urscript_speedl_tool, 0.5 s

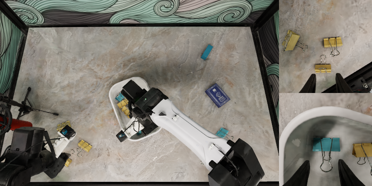R 4 702 95, -13 98 -15, -62 3 78, 46. L -267 652 -10, 15 97 18, 81 -1 -59, 36. Camera 753, -1 95 30, 100 1 0

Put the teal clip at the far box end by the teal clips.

speedl(in_tool([-0.002, 0.000, 0.008, 0.00, 0.00, 0.00]), a=5) # right
rq_move(130) # right
speedl(in_tool([0.022, 0.008, -0.004, 0.01, 0.00, -0.02]), a=5) # left
rq_move(156) # left
